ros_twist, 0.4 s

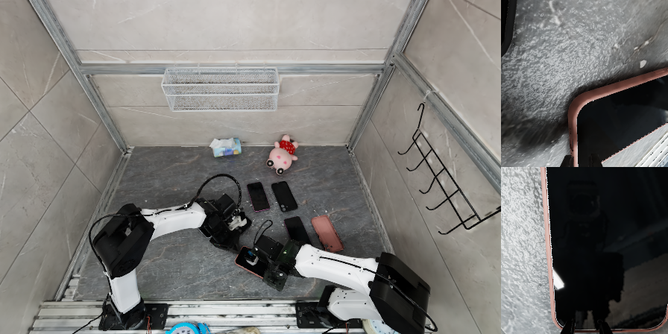R 114 -139 27, 9 11 -99, 88 -48 3, 14. L 199 -8 32, -27 -45 -85, -39 -76 52, 12. Camera -117 -57 888, 64 -1 -77, -1 -100 0

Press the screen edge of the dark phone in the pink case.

right_twist: {linear: {x: 0.020, y: 0.004, z: 0.013}, angular: {x: -0.13, y: 0.10, z: 0.00}}
right_gripper: {position: 0.086}
left_twist: {linear: {x: 0.000, y: 0.000, z: 0.000}, angular: {x: 0.00, y: 0.00, z: 0.00}}
left_gripper: {position: 0.012}
